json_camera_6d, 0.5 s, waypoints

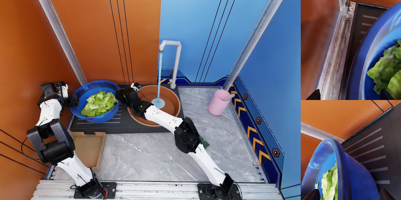R -177 -27 903, -55 -34 76, 61 47 64, 71. L -479 11 881, -8 -2 100, 98 -19 8, 72. Camera 860, 0 -65 -76
{"right": {"position": [-0.177, -0.027, 0.903], "rotation": [0.575, -0.816, 0.052, 0.606, 0.468, 0.643], "gripper": 0.071}, "left": {"position": [-0.479, 0.011, 0.881], "rotation": [-0.187, -0.982, -0.038, 0.979, -0.189, 0.077], "gripper": 0.072}}

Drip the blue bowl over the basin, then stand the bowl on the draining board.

{"right": {"position": [-0.175, -0.027, 0.887], "rotation": [0.587, -0.805, 0.087, 0.572, 0.488, 0.659], "gripper": 0.072}, "left": {"position": [-0.475, 0.001, 0.868], "rotation": [-0.177, -0.982, -0.071, 0.982, -0.180, 0.051], "gripper": 0.072}}
